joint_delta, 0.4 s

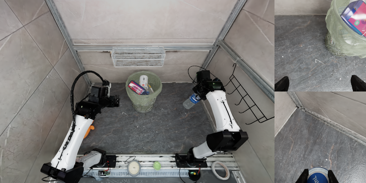R joints -1 90 100 -69 26 51, 366 -389 301, 45 -46 -76, -82 -54 -16, 29. L joints -16 66 82 -58 0 -10, 303 220 326, 71 -20 -68, -15 -98 13, 91. Camera -114 57 902, 64 0 -77, 0 -100 0

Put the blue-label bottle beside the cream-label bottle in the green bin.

R571431533643362845473 L593381341538494613501
